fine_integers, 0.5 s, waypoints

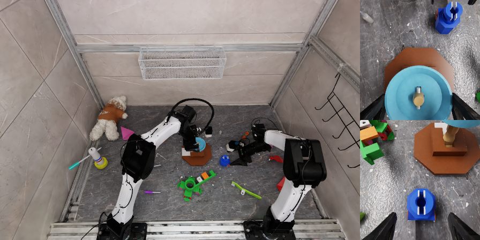R 324 -202 58, 0 71 -71, 100 1 0, 71. L 386 -24 98, 0 -49 -87, -100 -1 0, 83. Camera -122 67 897, 64 -1 -77, -1 -100 0
32396,-20232,5804,-17539,-17655,-7302,7091,38554,-2400,9761,19438,-19301,5072,8327

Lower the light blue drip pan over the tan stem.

32396,-20235,5800,-17543,-17654,-7296,7111,38750,-2411,8865,19467,-19294,5138,6822
